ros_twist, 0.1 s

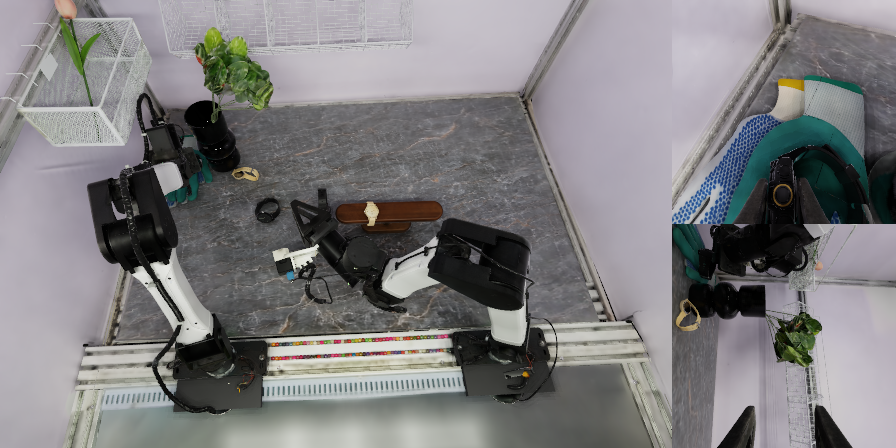R 265 119 189, 75 65 15, -14 -6 99, 40. L 509 462 59, 65 37 -66, 41 -90 -10, 19. Camera -110 40 841, 46 0 -89, -4 -100 -2

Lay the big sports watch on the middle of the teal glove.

right_twist: {linear: {x: 0.000, y: 0.000, z: 0.000}, angular: {x: 0.00, y: 0.00, z: 0.00}}
right_gripper: {position: 0.039}
left_twist: {linear: {x: 0.000, y: 0.000, z: 0.000}, angular: {x: 0.00, y: 0.00, z: 0.00}}
left_gripper: {position: 0.039}
